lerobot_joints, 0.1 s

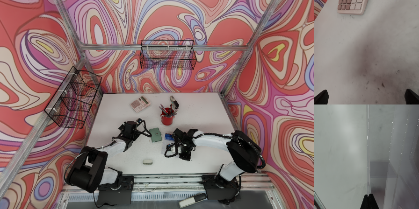R joints 49 93 50 -49 -8 -27, 137 -101 24, -15 7 -99, 96 -24 -16, 2. L joints -20 77 26 8 -23 29, 328 253 70, 75 15 -65, -35 -74 -58, 90. Camera -124 74 888, 63 -1 -77, -2 -100 1
{"right_j1.pos": 49.3, "right_j2.pos": 93.2, "right_j3.pos": 49.7, "right_j4.pos": -49.0, "right_j5.pos": -8.4, "right_j6.pos": -27.0, "right_grip.pos": 2, "left_j1.pos": -20.1, "left_j2.pos": 77.0, "left_j3.pos": 26.0, "left_j4.pos": 7.6, "left_j5.pos": -23.1, "left_j6.pos": 28.7, "left_grip.pos": 100}

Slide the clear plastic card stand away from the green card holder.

{"right_j1.pos": 40.0, "right_j2.pos": 89.6, "right_j3.pos": 46.6, "right_j4.pos": -51.0, "right_j5.pos": -4.7, "right_j6.pos": -38.3, "right_grip.pos": 0, "left_j1.pos": -23.9, "left_j2.pos": 76.1, "left_j3.pos": 30.2, "left_j4.pos": -3.4, "left_j5.pos": -25.7, "left_j6.pos": 37.5, "left_grip.pos": 100}
